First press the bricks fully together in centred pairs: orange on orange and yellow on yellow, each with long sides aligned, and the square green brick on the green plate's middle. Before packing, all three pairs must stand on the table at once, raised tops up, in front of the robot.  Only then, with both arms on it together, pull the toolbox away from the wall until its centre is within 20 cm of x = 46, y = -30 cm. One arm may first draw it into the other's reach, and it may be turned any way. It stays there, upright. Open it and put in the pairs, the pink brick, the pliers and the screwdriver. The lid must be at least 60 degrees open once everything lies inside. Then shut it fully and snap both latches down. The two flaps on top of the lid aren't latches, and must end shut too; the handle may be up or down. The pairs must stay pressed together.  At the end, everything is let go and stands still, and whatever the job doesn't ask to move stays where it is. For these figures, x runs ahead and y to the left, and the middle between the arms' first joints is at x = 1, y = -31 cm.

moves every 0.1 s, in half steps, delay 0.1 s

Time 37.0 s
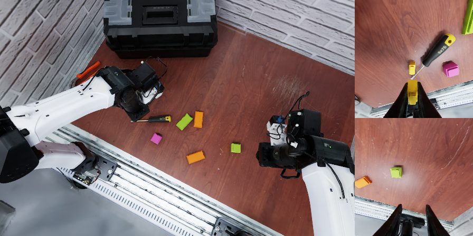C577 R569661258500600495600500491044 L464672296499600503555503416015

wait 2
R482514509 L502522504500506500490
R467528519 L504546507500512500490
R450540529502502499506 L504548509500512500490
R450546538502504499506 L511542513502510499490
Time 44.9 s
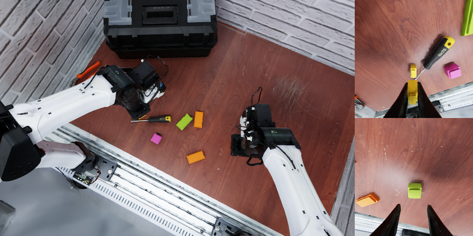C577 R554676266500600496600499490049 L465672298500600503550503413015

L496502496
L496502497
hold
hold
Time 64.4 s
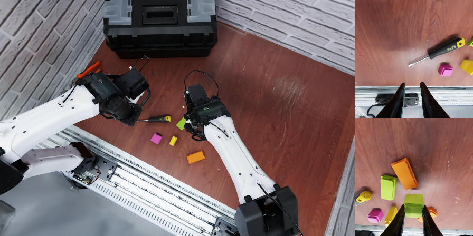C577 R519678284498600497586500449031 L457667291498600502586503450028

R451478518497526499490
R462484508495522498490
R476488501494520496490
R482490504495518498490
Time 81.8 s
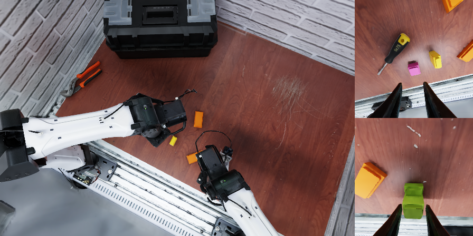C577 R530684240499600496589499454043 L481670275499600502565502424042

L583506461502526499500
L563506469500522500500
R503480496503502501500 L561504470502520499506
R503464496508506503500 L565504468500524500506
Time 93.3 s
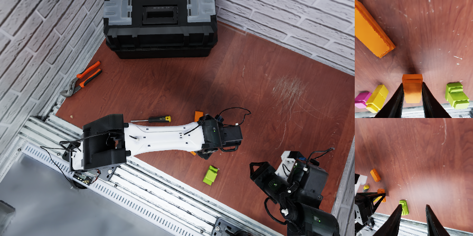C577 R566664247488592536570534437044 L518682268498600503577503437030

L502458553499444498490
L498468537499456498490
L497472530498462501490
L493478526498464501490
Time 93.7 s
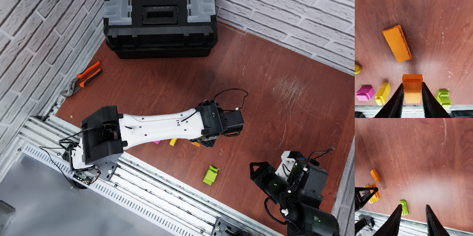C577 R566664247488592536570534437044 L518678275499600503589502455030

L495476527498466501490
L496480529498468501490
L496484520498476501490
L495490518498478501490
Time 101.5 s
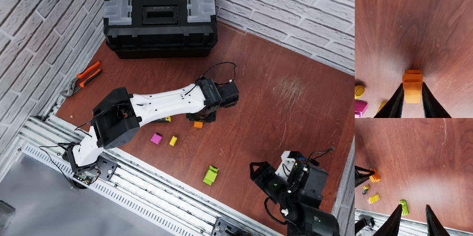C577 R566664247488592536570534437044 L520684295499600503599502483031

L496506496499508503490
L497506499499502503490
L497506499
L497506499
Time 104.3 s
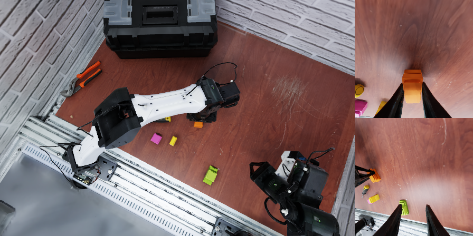C577 R566664247488592536570534437044 L520684294498600503598502481031

L495516503498496501490
L494514501498502501490
L495514498
L496514496
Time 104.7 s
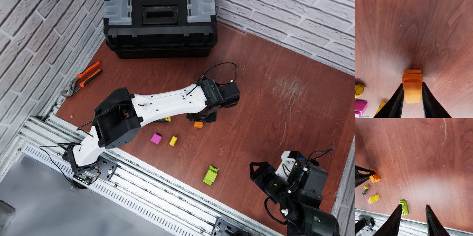C577 R566664247488592536570534437044 L520684294498600503598502482031

L496514496
L496512496
L500500500500500500490
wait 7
L499500498500496500490
L497504495500494500490
L496506493500504500490
L494506492500514500490
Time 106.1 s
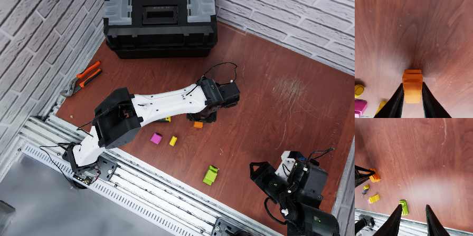C577 R566664247488592536570534437044 L520684294498600503598502482031

L489506492498504501490
L487506491499490503490
L487504491499498503490
L487504491499510503490
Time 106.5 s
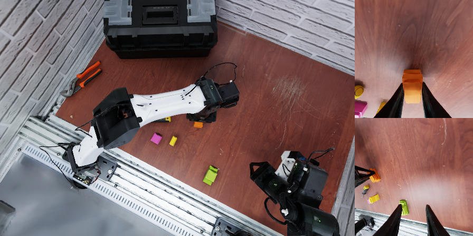C577 R566664247488592536570534437044 L520684294499600503598501482031

L488504490499502503490
L487504491497490504490
L491504495497498504490
L496502500497510504490
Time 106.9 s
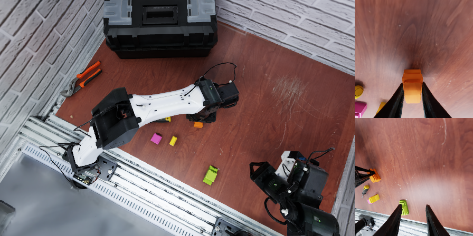C577 R566664247488592536570534437044 L520684294500600503598501482031

L496502500497512504490
L500502504497502504490
L504506507497488504490
L504508504497486504490
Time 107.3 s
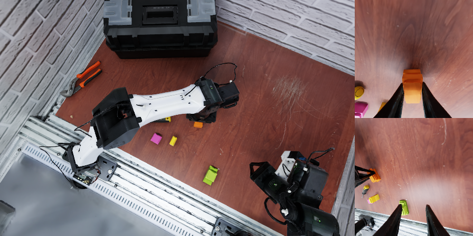C577 R566664247488592536570534437044 L520684294499600503598502480031

L504512503499494503490
L501512502498502501490
L501512502
L501512502
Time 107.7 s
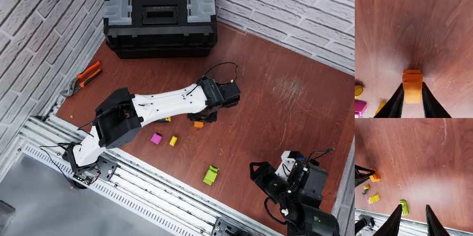C577 R566664247488592536570534437044 L521684295499600503598502482031

L501516502
L499518503
L500500500500500500490
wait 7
L495500498498496501490
L489502496499492503490
L488502493499502503490
L486502494499512503490
L482502491499502503490
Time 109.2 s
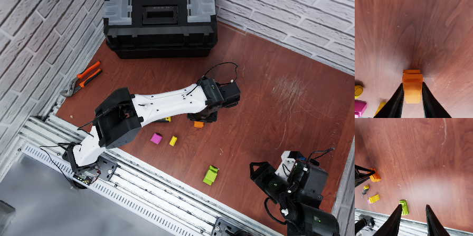C577 R566664247488592536570534437044 L521684295499600503598502481031

L480500492499490503490
L479500490499498503490
L479500490498510505490
L479500490498502505490
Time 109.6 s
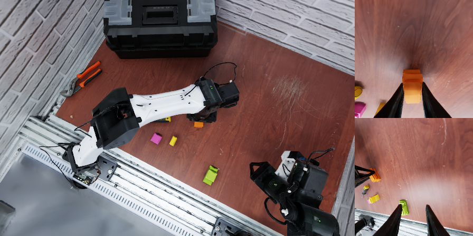C577 R566664247488592536570534437044 L521684294501600503598500481031

L479500490496490506490
L486498494496498506490
L491498495496506506490
L494498496496512506490
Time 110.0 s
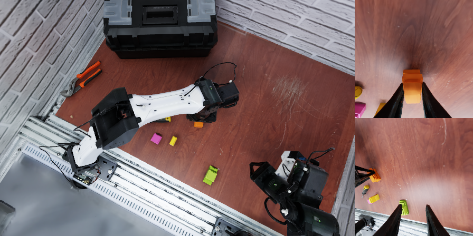C577 R566664247488592536570534437044 L520684294501600503598500481031

L500502500496504506490
L504504503498494505490
L506508504497488504490
L504508503499492503490
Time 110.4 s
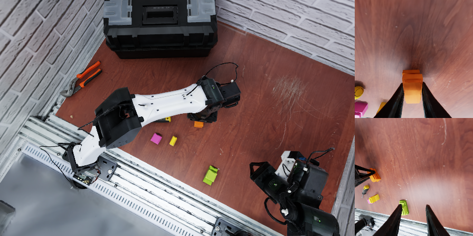C577 R566664247488592536570534437044 L521684295498600503598502481031

L503510501499500503490
L500510500
L500510500
L500510500
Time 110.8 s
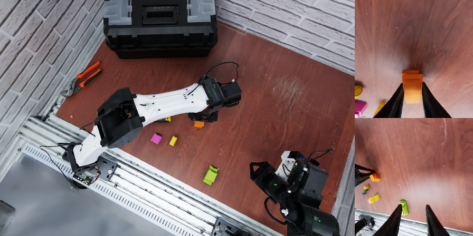C577 R566664247488592536570534437044 L521684295498600502598502482031

L500510500
L500500500500500500490
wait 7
L498482496
L497462490
L496456478
L494452470
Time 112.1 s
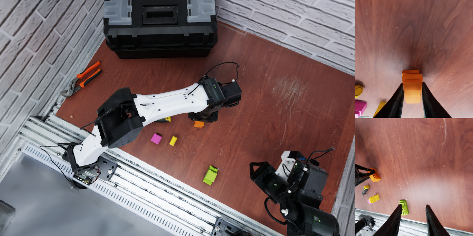C577 R566664247488592536570534437044 L521684295497600502598503482031

L494448465
L492446462
L492444470
L491442478500498496490
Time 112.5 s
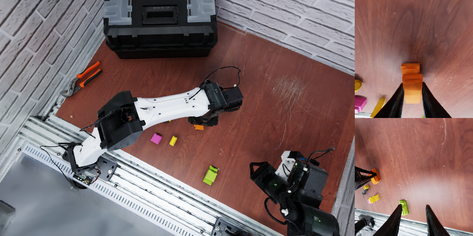C577 R566664247488592536570534437044 L520683290496600502598505481031

L493444481
L492446479
L492446475
L491444473
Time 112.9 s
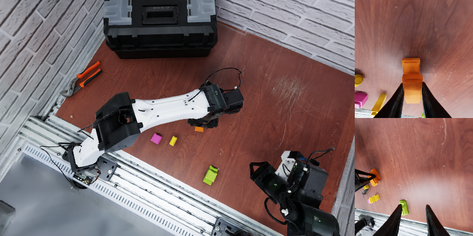C577 R566664247488592536570534437044 L520682288496600502598505481031

L491446478
L494450483
L494454487
L493456490
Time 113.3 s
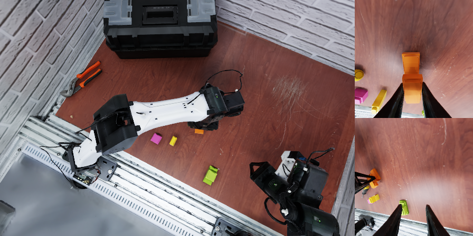C577 R566664247488592536570534437044 L520681287496600502598505481031

L493456490
L495456489
L496460491
L499474494
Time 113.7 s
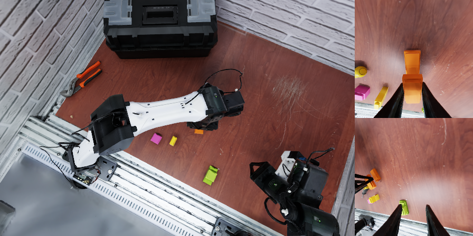C577 R566664247488592536570534437044 L519676286498600502598503481031

L498492496
hold
L502506499
L502504499
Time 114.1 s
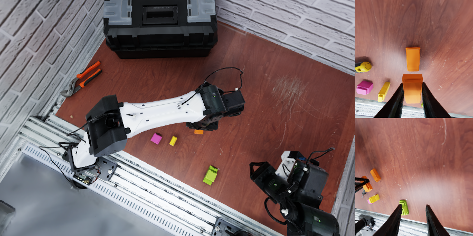C577 R566664247488592536570534437044 L519675285498600502598502482031

L503504501
L503504501
L503504501
L503504501
L503504501
L503504501
L501504502
L503504501
L503504501
L503504501
L503504501
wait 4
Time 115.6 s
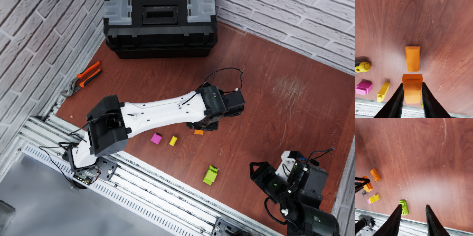C577 R566664247488592536570534437044 L519675285498600502598503482031

hold
L502506513
L503514525
L505520533
L504522536
L501518538
L501512533
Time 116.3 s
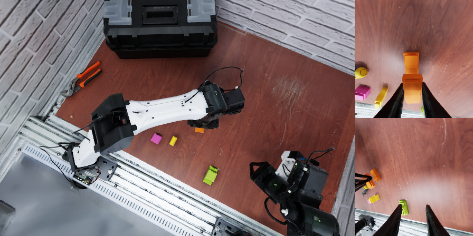C577 R566664247488592536570534437044 L520679289497600502598503482031

L503510528
L504506521
L502510517
L501512515
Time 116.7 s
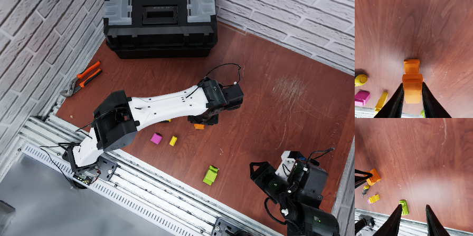C577 R566664247488592536570534437044 L521680291497600502598503482031

L499516516
L498514514
L495510513
L494506510
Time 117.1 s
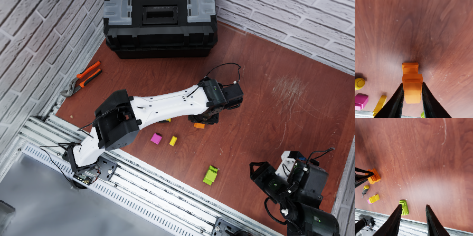C577 R566664247488592536570534437044 L521681292498600502598502481031

L493506508
L493506508
L493506508
L492506506
L493506504
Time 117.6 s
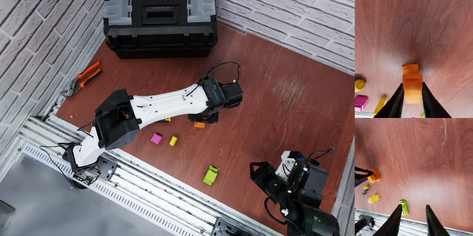C577 R566664247488592536570534437044 L521681294499600502598502481031

L495506498
L496504497
hold
hold
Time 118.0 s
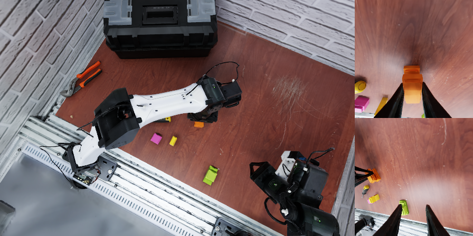C577 R566664247488592536570534437044 L520682294498600502598502481031

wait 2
L500504500
L499508503
L499510503
L499512503
L502512504
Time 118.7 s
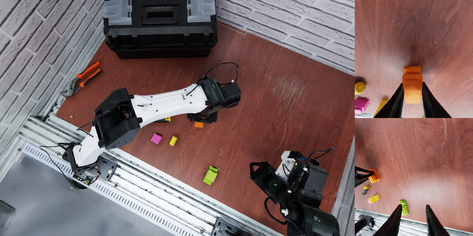C577 R566664247488592536570534437044 L520683294498600502598503481031

L502510504
L502506504
L499504503
L499504503
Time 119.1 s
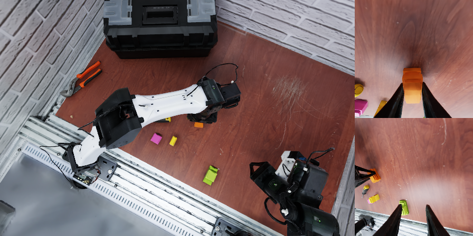C577 R566664247488592536570534437044 L520684294498600501598502481031

L499504503
L499502503
L499504503
L499504503
L499502503
L498502505
L499502507
L500500509500494500490
L501500511500490500490
L502500513500500500490
L500500513500510500490
L501500515501502502490
L503504514501488502490
L504506512501496502490
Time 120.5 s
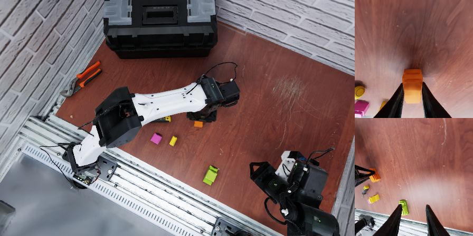C577 R566664247488592536570534437044 L520684295498600501598502480030

L502508508501508502490
L501510506501504502490
L499510503501498502490
L501510502
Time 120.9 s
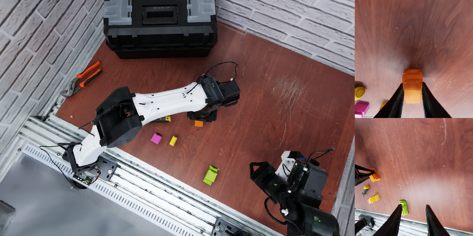C577 R566664247488592536570534437044 L520684295498600501598502479031

L501510502
L499510503
L499510503
L500500500500500500490
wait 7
L500514500500498500490
L500530500501496502490
L498554501
L497578499
L498586501
L497594499
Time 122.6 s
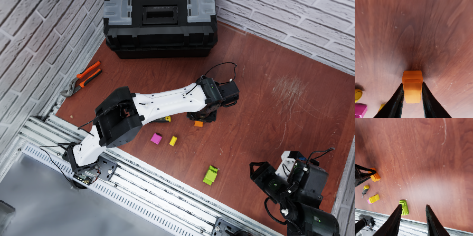C577 R566664247488592536570534437044 L520686295500600502598501480031

L497594499496498506490
L500590500494498505490
L500590500494498505490
L499592498494498505490
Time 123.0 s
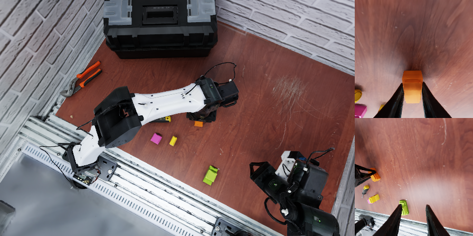C577 R566664247488592536570534437044 L520686295500600502598500480031

L498592501501498506490
L496592502507498505490
L501590502506498504490
L501590502506498504490
L499564503501496506490
L499536503497496508490
